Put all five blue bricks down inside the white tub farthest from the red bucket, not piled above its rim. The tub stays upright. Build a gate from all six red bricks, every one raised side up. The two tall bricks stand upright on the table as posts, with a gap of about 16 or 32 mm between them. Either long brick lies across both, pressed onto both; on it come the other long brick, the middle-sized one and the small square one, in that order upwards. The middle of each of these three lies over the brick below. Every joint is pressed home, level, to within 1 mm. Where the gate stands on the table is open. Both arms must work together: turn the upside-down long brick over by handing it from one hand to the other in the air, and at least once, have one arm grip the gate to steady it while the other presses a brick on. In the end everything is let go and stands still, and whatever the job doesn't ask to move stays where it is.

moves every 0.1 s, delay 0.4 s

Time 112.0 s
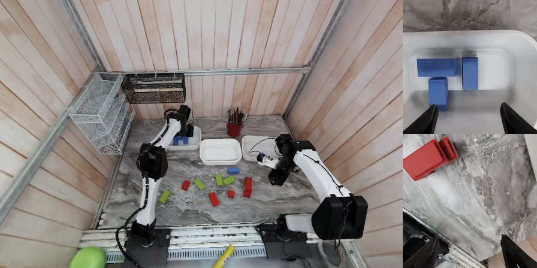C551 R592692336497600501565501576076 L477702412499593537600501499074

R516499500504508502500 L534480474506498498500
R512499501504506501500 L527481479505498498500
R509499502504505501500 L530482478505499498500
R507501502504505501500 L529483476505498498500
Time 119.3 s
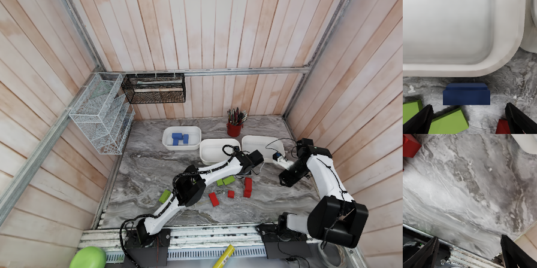C551 R606695335496600507583500556076 L549712359500591542600499504086

L497523502498502504494
L497520502498502504500
L497519502498501504500
L497520501498501504500
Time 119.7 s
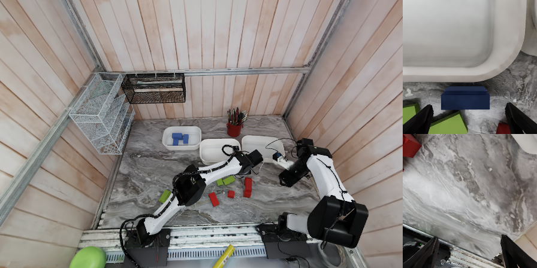C551 R606695335496600507583500556076 L549713360500590543600498504086

L497519501498501504500
L498516501498501503491
L499509500498501502491
L500501500499500500495
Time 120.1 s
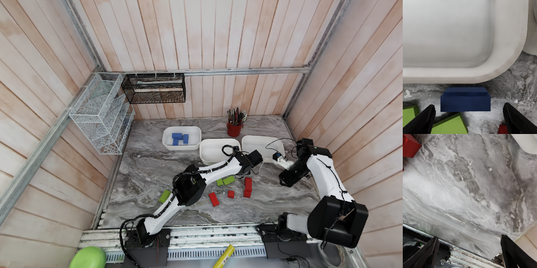C551 R606695335496600507583500556076 L549714360500590543600498503081

L502497500
L502496499
L502496499
L502497499500500499460
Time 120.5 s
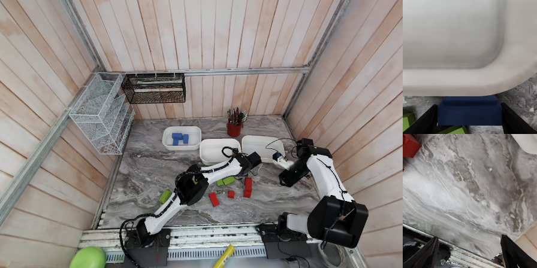C551 R606695335496600507583500556076 L547720360497591541600502503073

L501497499500500499460
L501498499500500499460
L500499499500500499460
L500499499500500500460
L500498499
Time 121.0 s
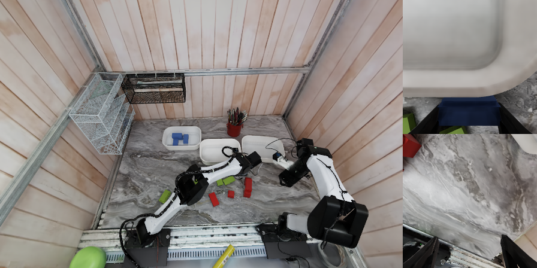C551 R606695335496600507583500556076 L548719361497591541600502503063

L500496499
L500496499
L500496500
L501496500
L501496500
L501496500
